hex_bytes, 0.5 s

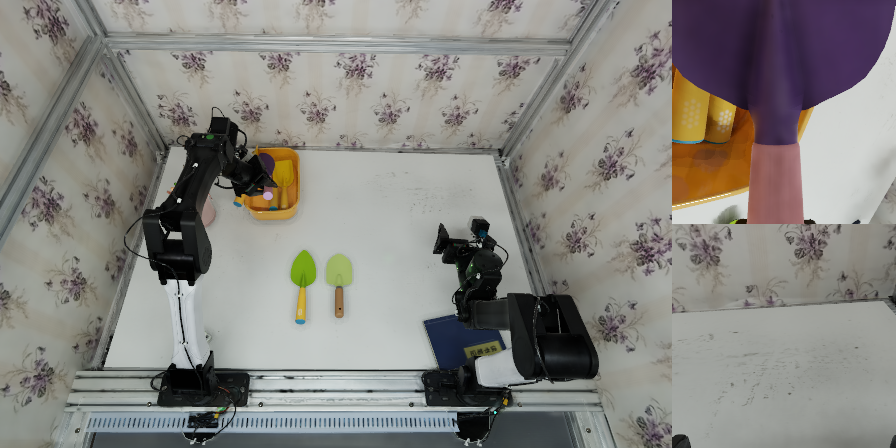R 339 811 465, 4 19 98, 100 5 -5, 89. L -161 802 586, 58 80 17, 72 -59 37, 21. Camera 940, 2 86 51, 100 -2 0

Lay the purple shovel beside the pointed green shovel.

8008008008008008000007D78447C384685B868FFF
